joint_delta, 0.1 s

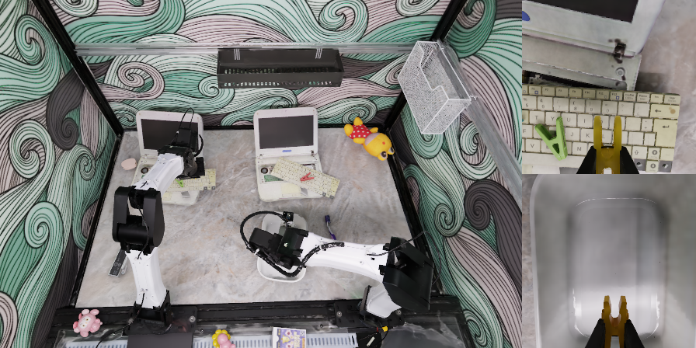R joints 66 93 62 -53 19 73, 176 -56 89, 36 -5 -93, -15 -99 -1, 15. L joints -9 118 91 -41 -5 -13, 475 247 80, 37 3 -93, 10 -100 0, 18. Camera -111 33 987, 53 -3 -84, -3 -100 1

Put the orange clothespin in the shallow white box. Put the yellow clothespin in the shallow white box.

R506542433595505523485 L500500500500500500482
